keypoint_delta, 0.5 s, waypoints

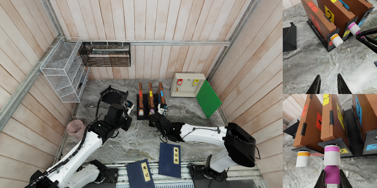R 83 746 408, -29 58 76, 90 43 1, 23. L -64 686 367, 38 70 61, 85 1 -53, 27. Camera 878, 1 78 62, 100 -1 0

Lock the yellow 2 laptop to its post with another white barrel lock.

R527517501479468501427460500 L500500500504500498496500503
